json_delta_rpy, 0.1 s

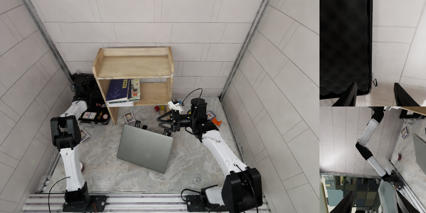R 279 -72 332, 1 99 -11, 17 -11 -98, 59. L 687 372 247, 99 -2 -14, 14 0 99, 53. Camera -120 -64 909, 65 -1 -76, 0 -100 0

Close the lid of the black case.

{"right": {"grip": 0.65}, "left": {"position": {"x": 1.9, "y": -0.2, "z": -1.0}, "grip": 0.58}}
